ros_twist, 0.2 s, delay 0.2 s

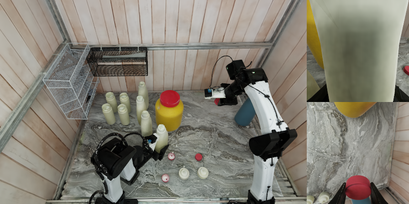R 432 -191 267, 30 21 -93, 95 1 31, 38. L 295 100 97, 74 -66 -13, -66 -75 0, 84. Camera -139 101 911, 66 4 -75, 3 -100 -3

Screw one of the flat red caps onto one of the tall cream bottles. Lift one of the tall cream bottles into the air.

right_twist: {linear: {x: 0.000, y: 0.000, z: 0.000}, angular: {x: 0.00, y: 0.00, z: 0.00}}
right_gripper: {position: 0.000}
left_twist: {linear: {x: 0.000, y: -0.002, z: -0.002}, angular: {x: 0.00, y: 0.00, z: 0.00}}
left_gripper: {position: 0.083}
